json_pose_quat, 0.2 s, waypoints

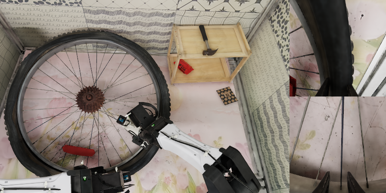R 273 -70 67, 28 17 -94, 88 -43 18, 31. L 93 73 63, 24 -4 -97, -95 -22 -23, 28. Camera 5 -56 881, 48 -3 -88, 2 -100 4
{"right": {"position": [0.273, -0.070, 0.067], "rotation": [0.003, 0.830, 0.532, 0.168], "gripper": 0.031}, "left": {"position": [0.093, 0.073, 0.063], "rotation": [0.061, -0.772, 0.623, -0.107], "gripper": 0.028}}

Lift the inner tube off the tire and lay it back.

{"right": {"position": [0.279, -0.069, 0.054], "rotation": [-0.003, 0.829, 0.534, 0.167], "gripper": 0.032}, "left": {"position": [0.094, 0.073, 0.063], "rotation": [0.062, -0.772, 0.623, -0.108], "gripper": 0.023}}
